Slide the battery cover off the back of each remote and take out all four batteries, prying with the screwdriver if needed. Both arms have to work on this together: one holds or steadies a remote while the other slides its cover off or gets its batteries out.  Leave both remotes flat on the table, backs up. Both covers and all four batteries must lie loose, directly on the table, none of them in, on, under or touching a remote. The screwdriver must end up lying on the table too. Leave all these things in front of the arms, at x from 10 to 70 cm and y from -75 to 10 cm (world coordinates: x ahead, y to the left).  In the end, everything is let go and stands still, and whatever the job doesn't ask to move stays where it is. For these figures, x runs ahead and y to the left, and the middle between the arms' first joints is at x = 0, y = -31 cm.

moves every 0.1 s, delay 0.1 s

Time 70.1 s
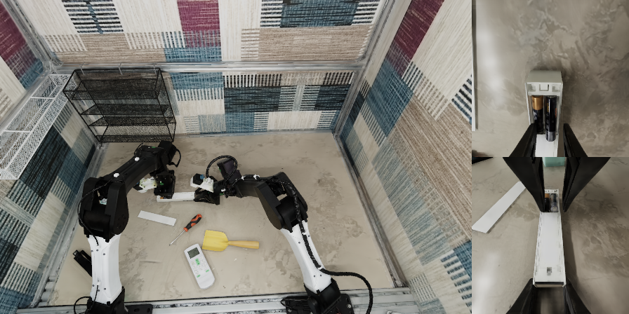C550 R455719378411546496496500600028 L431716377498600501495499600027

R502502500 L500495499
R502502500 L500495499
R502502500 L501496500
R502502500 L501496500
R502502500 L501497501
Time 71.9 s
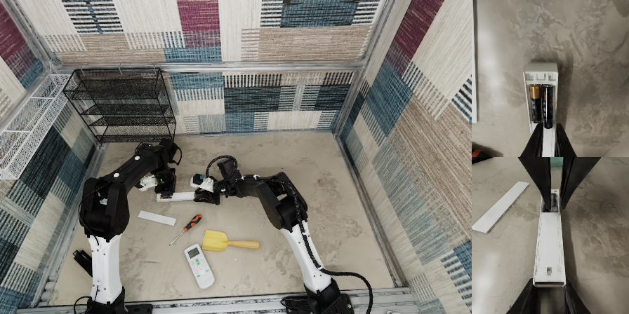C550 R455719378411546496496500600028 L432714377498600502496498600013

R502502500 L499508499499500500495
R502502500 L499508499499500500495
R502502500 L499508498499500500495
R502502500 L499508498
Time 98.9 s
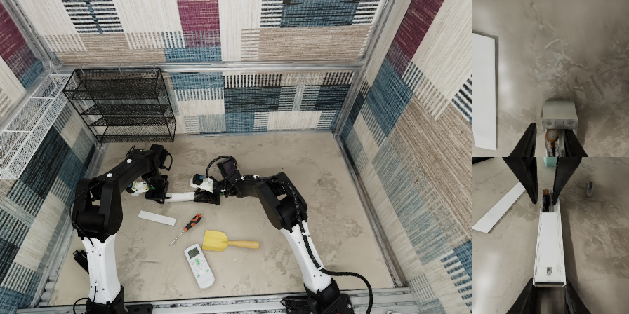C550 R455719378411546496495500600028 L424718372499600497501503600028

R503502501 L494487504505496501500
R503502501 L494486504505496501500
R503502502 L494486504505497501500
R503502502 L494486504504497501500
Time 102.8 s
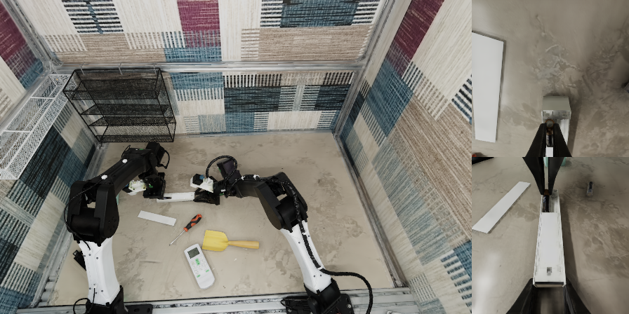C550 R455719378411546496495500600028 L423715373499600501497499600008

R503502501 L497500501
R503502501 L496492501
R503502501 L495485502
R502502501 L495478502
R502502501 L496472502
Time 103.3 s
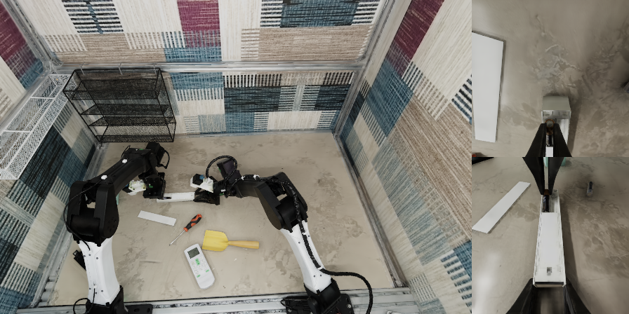C550 R455719378411546496495500600028 L423714373499600502497498600008

R503502502 L496477499
R503502501 L496485494
R502502501 L495490492497500501500
R503502502 L496490493
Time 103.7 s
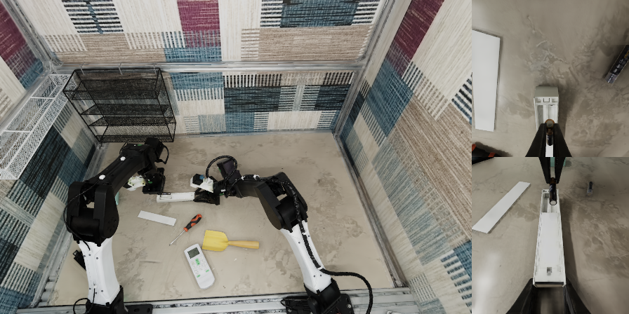C550 R455719378411546496495500600028 L423710375499600504497496600008

R502502501 L496490494
R503502501 L496490494
R502502501 L497490496
R502502501 L497491498
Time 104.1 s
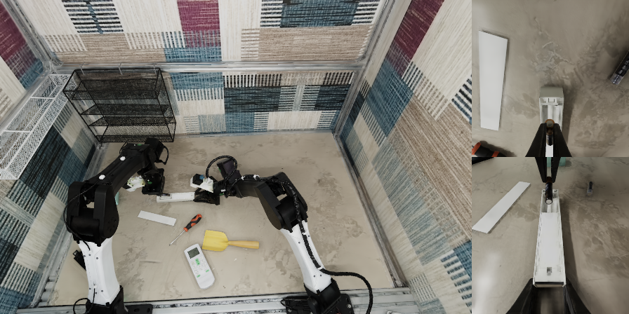C550 R455719378411546496495500600028 L423710374499600501497499600008

R503502501 L497493499
R503502501 L498495500
R503502501 L498498501
R502502501
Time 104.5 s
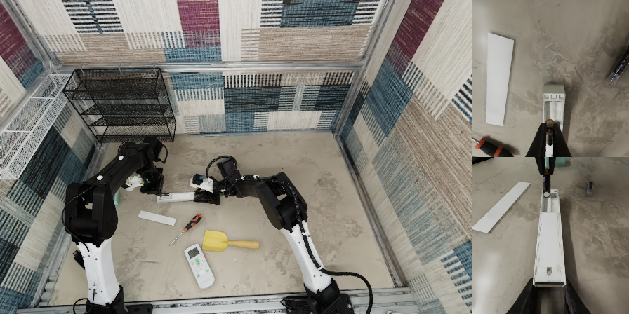C550 R455719378411546496495500600028 L423707373499600501496499600008

R503502501
R503502501
R503502501
R502502501
R503502501
R503502501 L502499511500500497500
R503502501 L504496522500500494500
R503502501 L508504533499500490500
R502502501 L511521533496500488500
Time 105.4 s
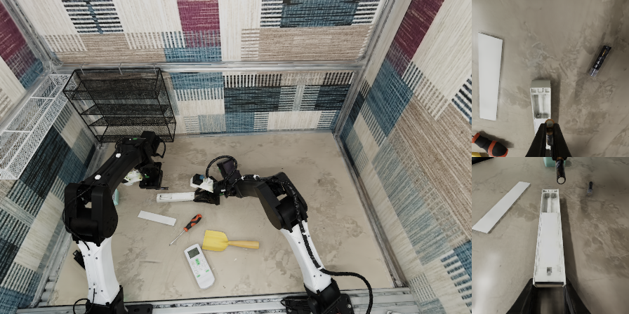C550 R455719378411546496495500600028 L422703379501600507496493600008

R503502502 L514534526493501487500
R503502501 L514532516492501489500
R502502501 L513529508494501491500
R503502501 L511527503495501493500
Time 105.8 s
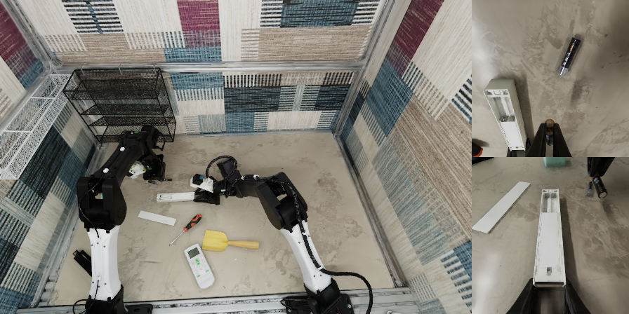C550 R455719378411546496495500600028 L424708390509599506495494600008

R503502502 L509528501496501494500
R502502501 L508531503496501495500
R502502501 L507531503496501496500
R503502501 L506529501496500496500
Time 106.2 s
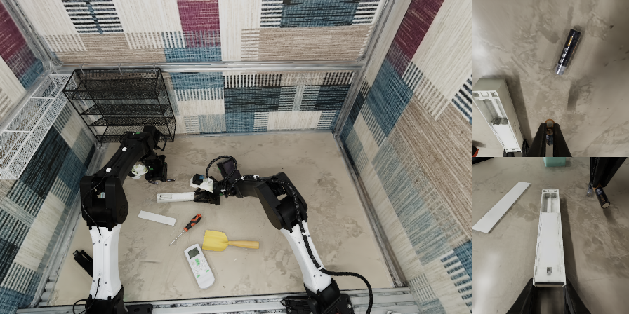C550 R455719378411546496495500600028 L425711391513599506496495600008

R503502501 L505527501497500497500
R502502501 L505526500497500497500
R503502501 L504528498496500497500
R503502502 L504530496496500497500
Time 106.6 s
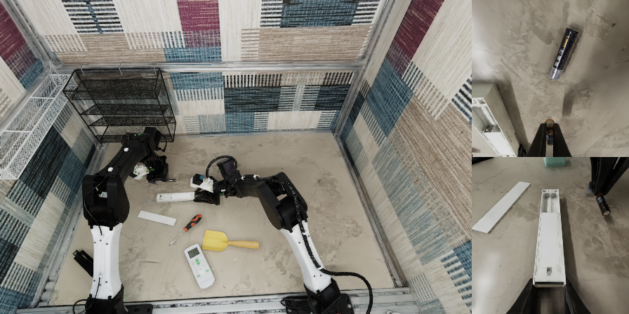C550 R455719378411546496495500600028 L425713392513599506496494600008

R502502501 L504529495495500497500
R502502501 L504526495495500498500
R503502502 L505522497496500498500
R503502502 L504521497496500498500
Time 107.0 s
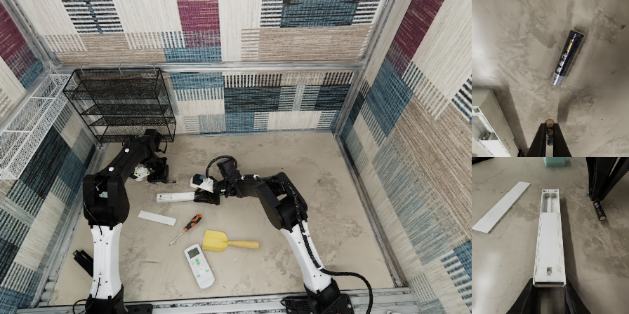C550 R455719378411546496495500600028 L425715392514599506496494600008

R502502501 L504521496496500498500
R502502501 L504521496496500498500
R503502501 L504519496496500498500
R503502501 L503513496497500498500
R503502501 L503505498
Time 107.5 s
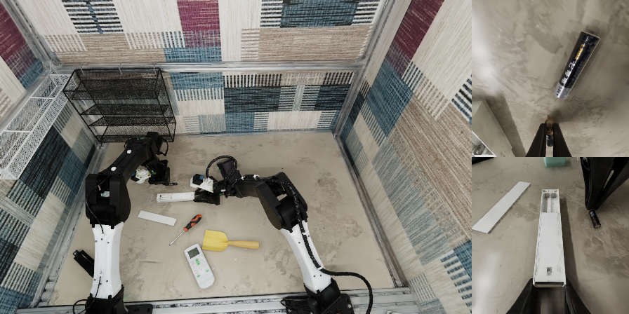C550 R455719378411546496495500600028 L426719392514599504496497600008

R502502501 L503505498
R502502501 L502505498
R503502501 L501505498
R503502501 L500505499
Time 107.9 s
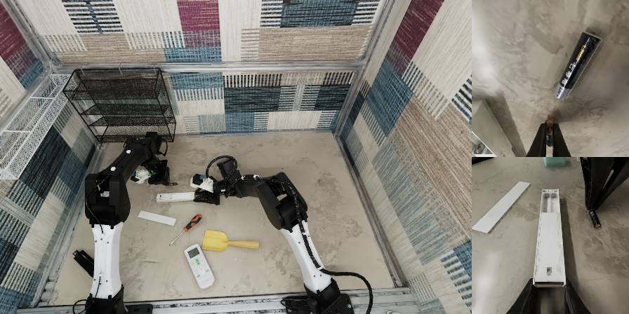C550 R455719378411546496495500600028 L426719392516599504495497600007

R503502501 L500505499
R503502501 L500505499
R503502501 L500505499
R502502501 L500505499
R502502501 L500505499
R503502501 L500504499
R503502501 L500505499
R502500501 L500504499
R502499501 L500504499
R503499501499501499532 L500504499
R503499501499501499532 L500505499
R502499501499501499528 L500505499
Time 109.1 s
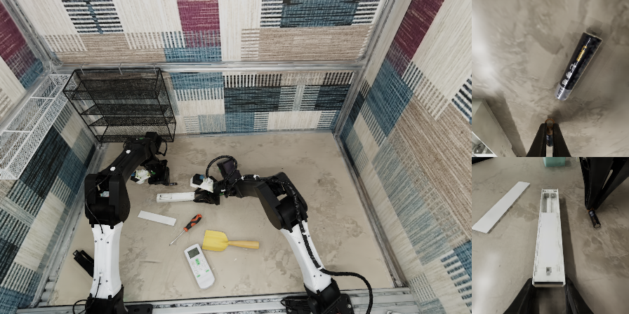C550 R455719378412546497496500600044 L426719392516599504495497600007

R501499498 L500504499
R501499498 L500504499
R501499497 L500504499
R501499497 L500505499
R504489497 L500504499
R506478497 L500504499
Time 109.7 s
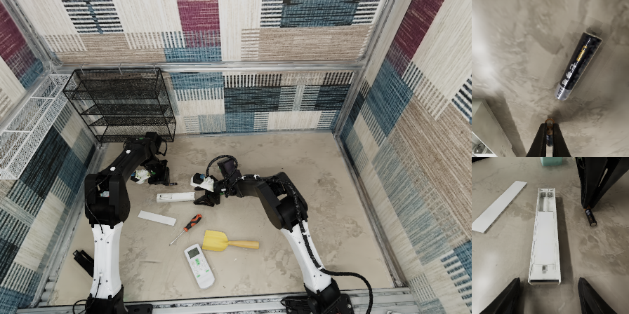C550 R455719379412547498497500600059 L426719392516599504495497600007

R510464494497500498534 L500504499
R512451492496501498534 L500505499
R510451495497501500518 L500504499
R507449488495504499500 L500504499
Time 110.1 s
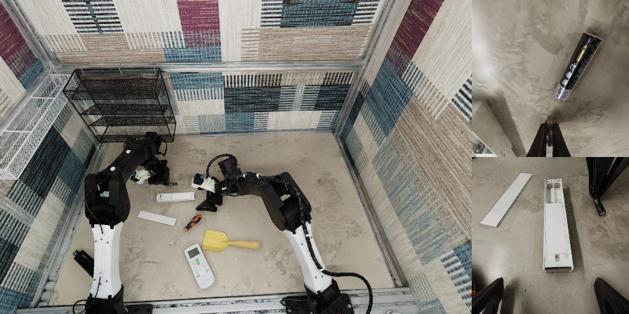C550 R459719375417555495498507600092 L426719392516599504495497600007

R504444480493506499500 L500504499
R504442473490509497500 L500505499
R500440470490510496500 L500505499
R496440471491511497500 L500504499
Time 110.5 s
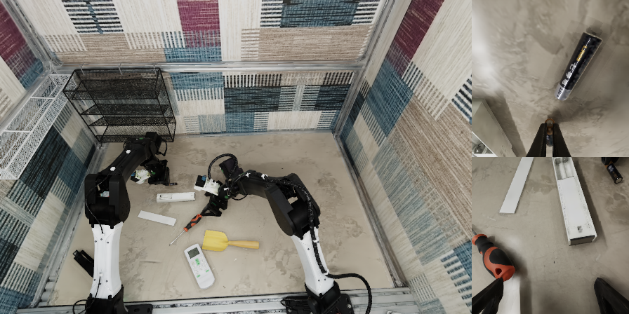C550 R466717367426567492509521597092 L426719392516599504495497600007

R495440473492512497500 L500505499
R495442476494514497500 L500503499
R495444478495515497500 L500501499
R493447479496516496500 L500500499499500501519
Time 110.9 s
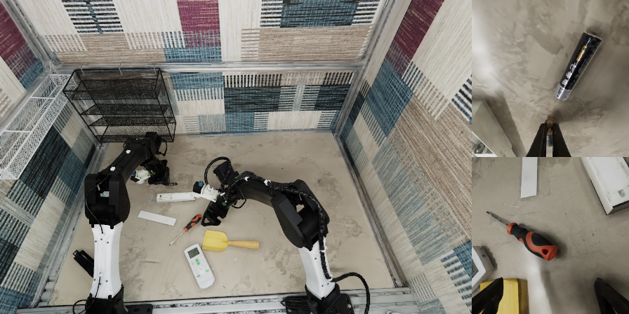C550 R471713354441580489526532591092 L426719392516599504495497600007

R491450481497517496500 L500501499499500501519
R487452484499519496500 L500491499499500501512
R484452487501520496500 L500477500
R480451487504520498500 L510465499501502496540
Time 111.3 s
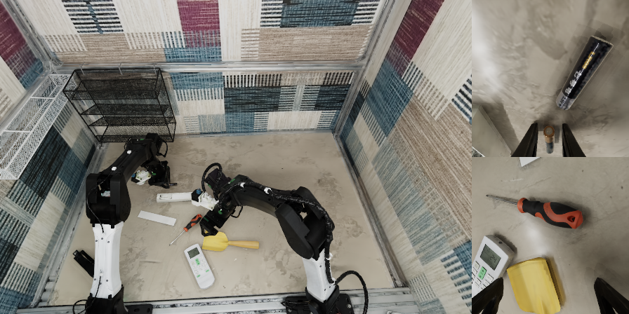C550 R475712343459591489547531583092 L426721391516599502495499600025

R477449487506521499500 L519453499502504491540
R475449495507517505500 L519455499503504491540
R474450490508517506500 L524455496503505488528
R474453484509518506500 L527455493503506485518
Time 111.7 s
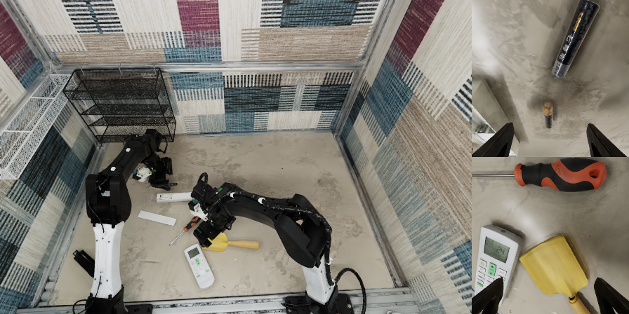C550 R477712334478597494564519575092 L429716392523597502497499600080

R473454484509516508500 L525455495504506486505
R471456478510515511500 L524451496506506486500
R473459477510516512500 L523448497507506485500
R475463471511517511500 L523445496508506484500
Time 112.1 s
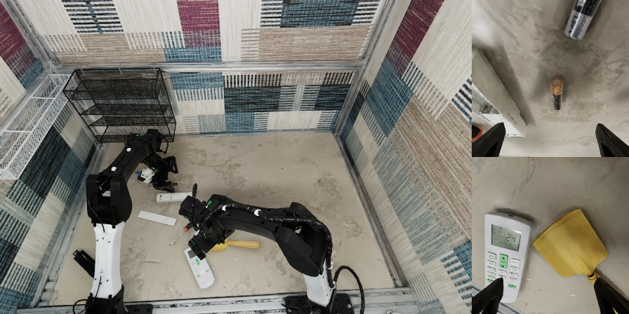C550 R477710325490599502573506568092 L435714390535594499501501600091

R475465478508513513500 L518446497508505487500
R476468478508513514500 L518443497509504487500
R478469480508513516500 L518444497508504488500
R479469479508513517500 L518446496508504488500
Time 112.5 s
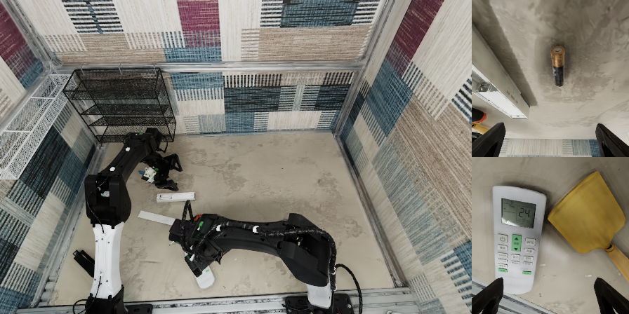C550 R478709315498599512578494562092 L440709390546589499504499600091

R475468477507511518500 L517448496508504489500
R473469483505510519500 L515449497508504490500
R474470488504510519500 L514449497508504491500
R475471490503508519500 L512450498508503492500
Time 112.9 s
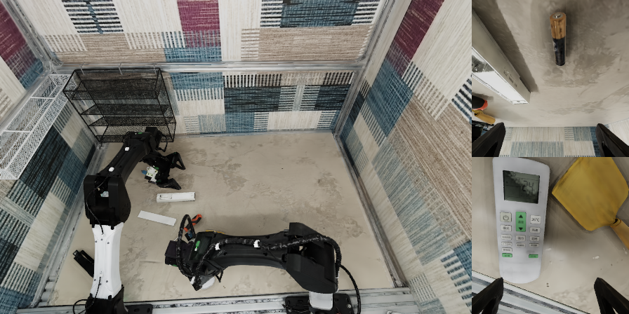C550 R480709307501598520581487557092 L444706389553585498506498600091

R475471491503507519500 L511451499508503493500
R474471491502506520500 L510453499508502494500
R474471491502506520500 L510453499508502494500
R474471490501505520500 L510455498508502494500
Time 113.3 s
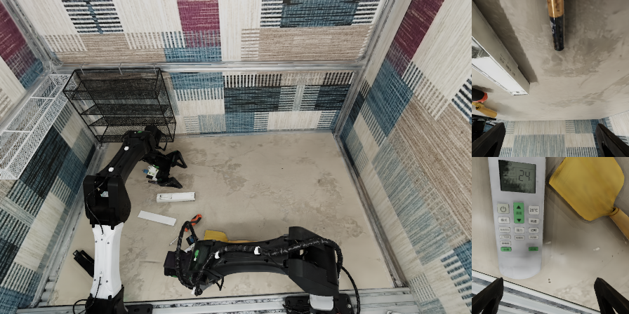C550 R481709304503597524583484553092 L446704389557582498508497600091

R473471490501505520500 L510454498508502494500
R473472492500504520500 L508455498508502495500
R473473495499504520500 L507456499508502496500
R472473497498503520500 L505457499508502497500
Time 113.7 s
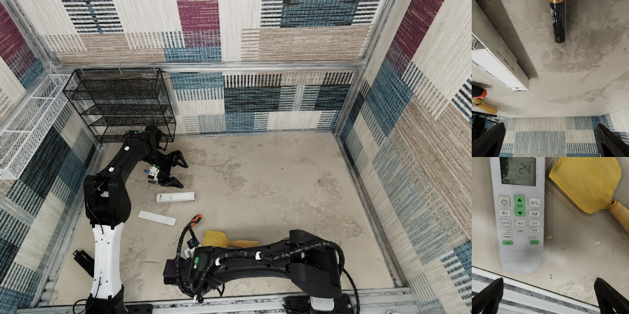C550 R481708302503596527584483551092 L447703389559581498508497600091

R471472497498503520500 L505457499508501497500
R471472497498502520500 L505459499508501497500
R471472497498502520500 L505460498507501497500
R472474497498502518500 L504463499507501497500
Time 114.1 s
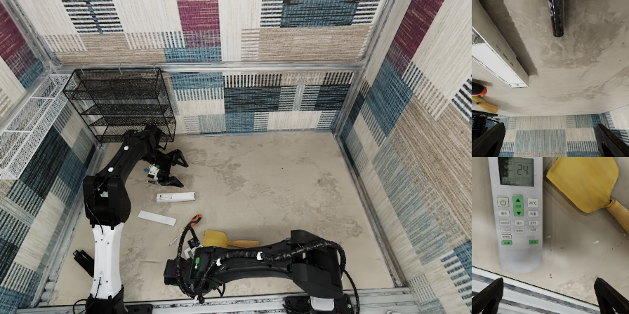C550 R481707302501596528585485550092 L447700389559580499509495600091

R475481497497501515500 L503472500506501498500
R479489497498500511500 L501486499
R486496497498500506500
R493498498499500503500 L500506500
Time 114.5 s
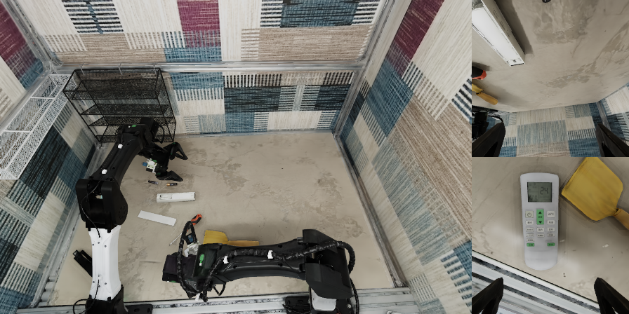C550 R476702302490596526587496549092 L448691389561579504509488599091

R496499499 L500506501
L500506501
L500506501
L500506501
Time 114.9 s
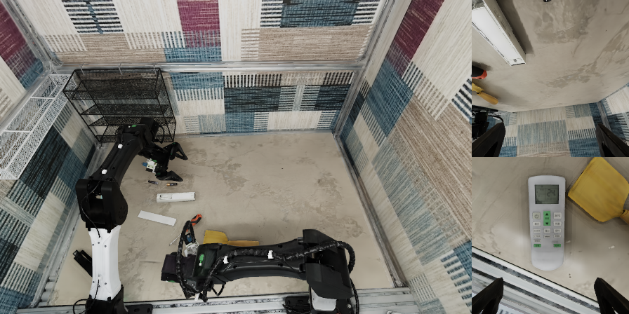C550 R474701301487596526587499548092 L448691389561579504509488599091

L499506501
L500506501
L499506501
L500506501
L500505501
L500505501
L499505500
L499503500
L499502500
hold
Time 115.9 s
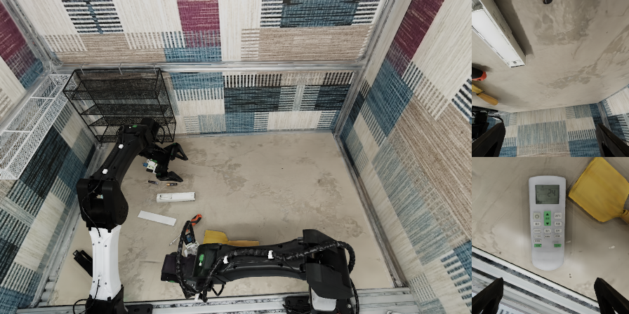C550 R474701301487596526587499549092 L448692389561579503509488599091

hold
R500510501501499500479
R498518502502499500479
R497529503503499500488
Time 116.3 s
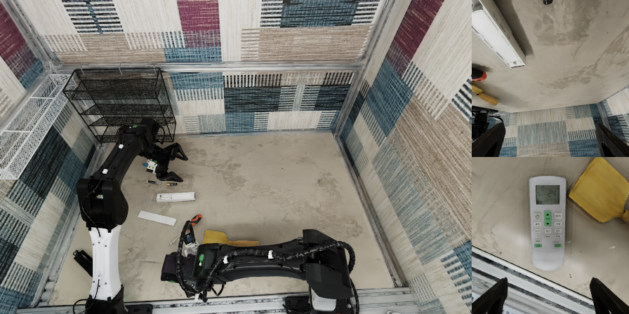C550 R473701301486596526587500549078 L448692389561579503509489599091

R498536503503500500500
R498531503503500499500
R497527504
R496522506503500501500
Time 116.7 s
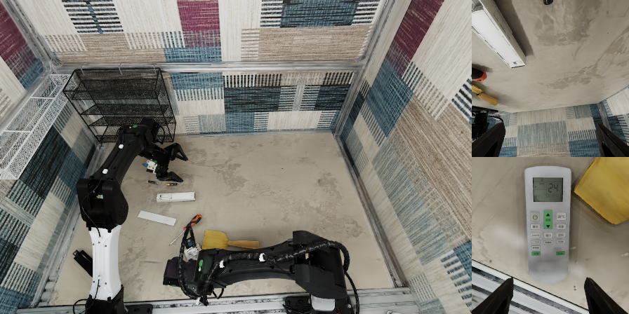C550 R473709302487595527587499549072 L448692389561579503509489599091

R499521506
R501522506
R501520506
R502519506
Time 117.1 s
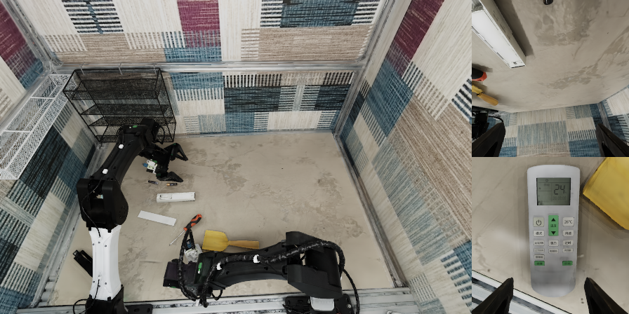C550 R471713302485595528587500549072 L448692389561579503509489599091

R503518507
R504518508
R504518508
R505517507
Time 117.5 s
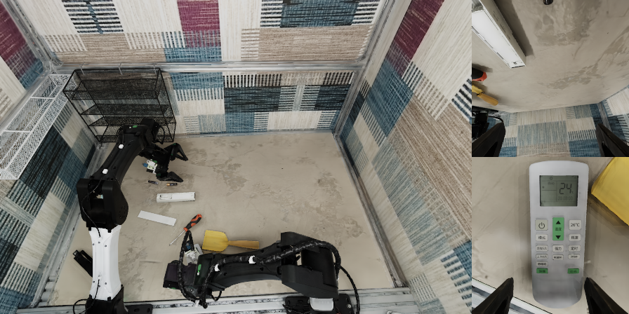C550 R470716302484595528587500549072 L448692389561579503509489599091

R506514507
R506511507
R506510507
R506510506
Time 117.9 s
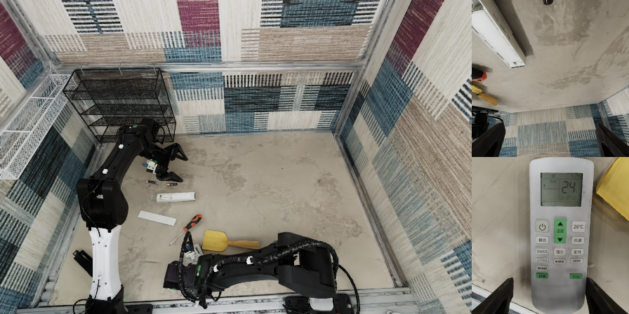C550 R470718302484595528587500549072 L448692389561579503509489599091

R507510506
R506508505
R504505503
R501501502
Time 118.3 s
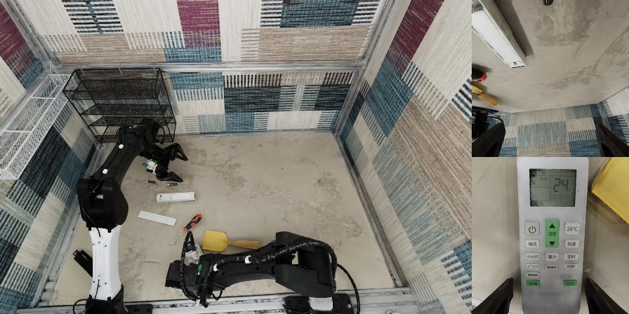C550 R471720303486595529587498549072 L448692389561579503509489599091

hold
hold
hold
R501500500500500500460
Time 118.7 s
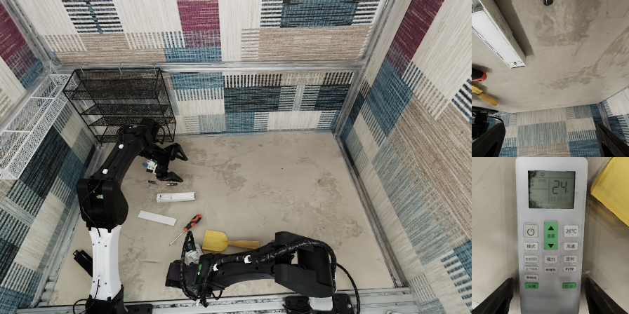C550 R471720304486595529587498549072 L448692389561579503509489599091

R501500500500500500460
R501500500500500500460
R501500500500500500460
R501500500500500500460
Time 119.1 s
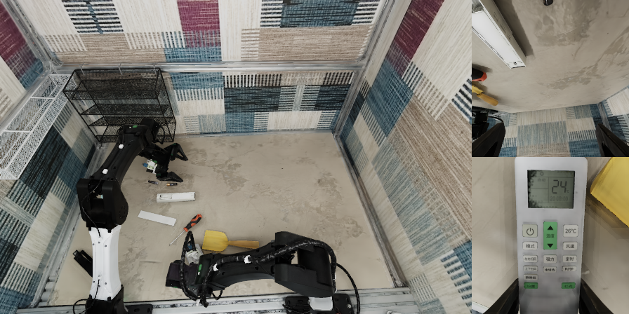C550 R471720304486595529587498549054 L448692389561579503509489599091

R500488500
R500477500
R504462500499499501490
R505449501498499504490
R504441502498499506490
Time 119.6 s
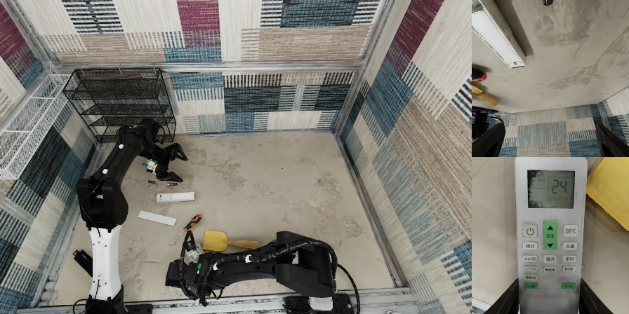C550 R473718304488595529587496549054 L448692389561579503509489599091

R510442503496497510490
R518448502494495512490
R527454501493494512490
R522467498493494509490
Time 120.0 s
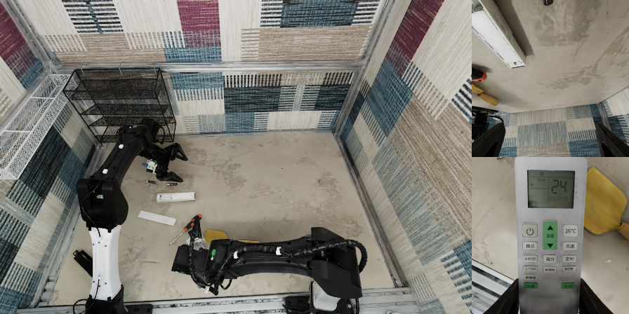C550 R477702307479594527587505550054 L448692389561579503509489599091

R522474501494491512490
R524479505494489515490
R525480507494489516490
R517476514498487522490
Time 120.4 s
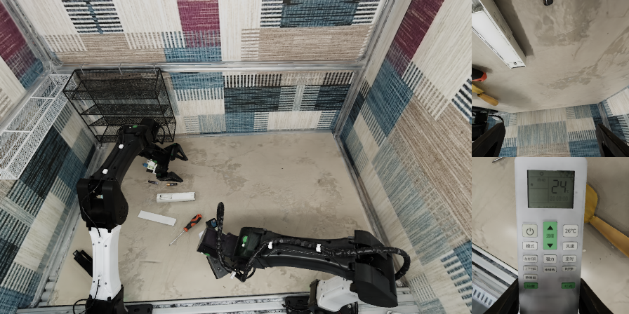C550 R489697311472594521584514552054 L448692389561579503509489599091

R510478518501483525490
R504484514502484522490
R501483519507483522490
R497482522511482525490
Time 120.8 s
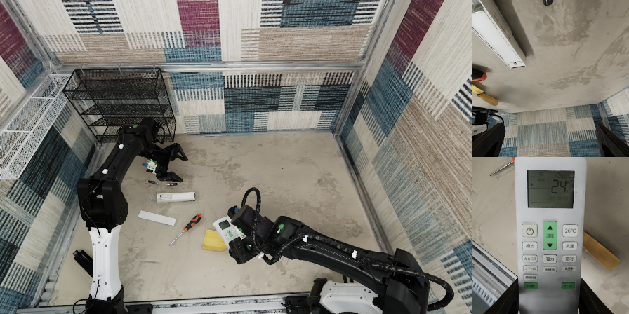C550 R499695318458589518579526555054 L448692389561579503509489599091

R496482520511483523490
R499480525516484523490
R497476527521482524490
R494476521519484521490
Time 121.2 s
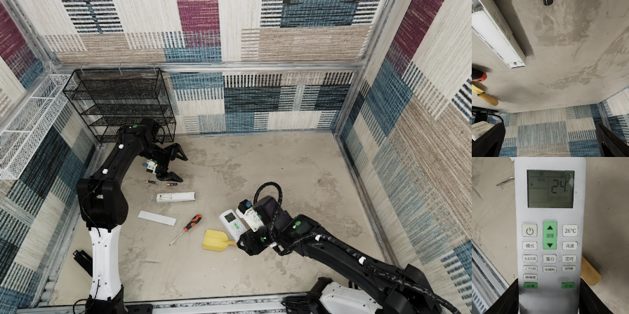C550 R505697326444581520570533563054 L448692389561579503509489599091

R496474524523485520490 L509496494500503497500
R496472525527484520490 L518492489500506494500
R500473526528486519490 L529486481501509490500
R501472526529487516490 L539479476502512486500
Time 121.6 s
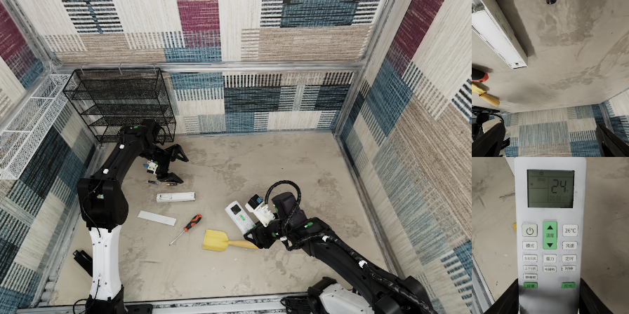C550 R510698334434570527563531571054 L450693388562579501511490599091

R496469522529486515490 L542473474503513484500
R495469521529486514490 L543462477507513482500
R496471521529487512490 L543456477508512481500
R496472520528488511490 L543455476508512481500
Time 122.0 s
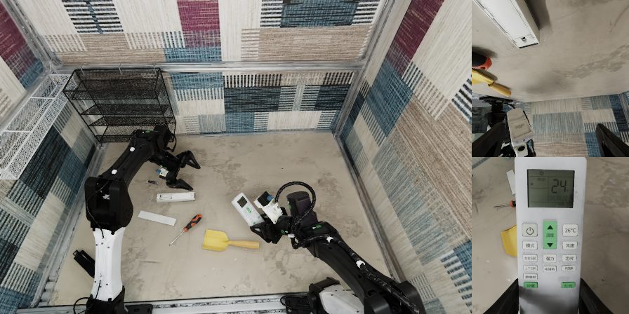C550 R514697341428559537558521579054 L461693380569572491522491597091

R493474514523489509490 L532462483507509485500
R493474514523489508490 L532464483506509484500
R493475515524489507490 L532465481505509484500
R496477518525490507490 L537462476504510482500
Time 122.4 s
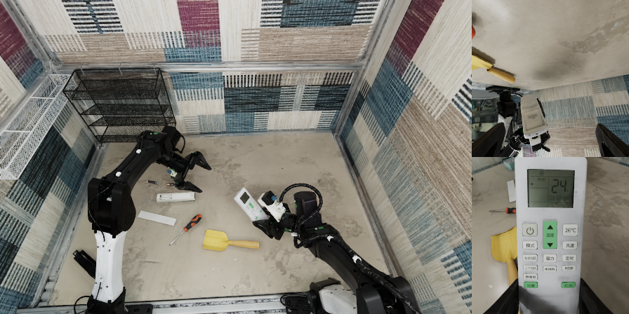C550 R516696346424550543553510584054 L471688375576564485530486594091

R494478513521491507490 L532464479505509484500
R494475512522491506490 L532462480505508484500
R494474511523491506490 L528463482505507484500
R495476512522491505490 L527464483504507485500
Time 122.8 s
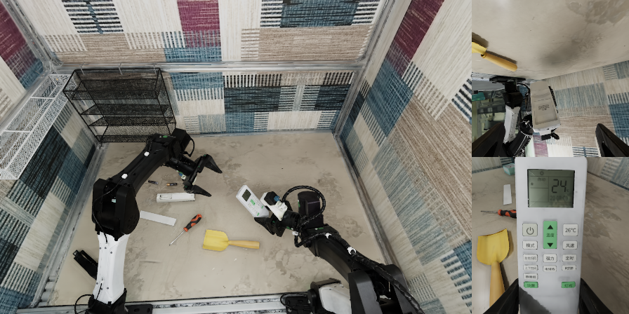C550 R517696350423544546552501586054 L480686369579557479537483591091

R495478510520491505490 L526465483504507486500
R494476508518492505490 L523467485504506487500
R493476505516492505490 L517469491504504488500
R494477503515492504490 L513470492504504489500
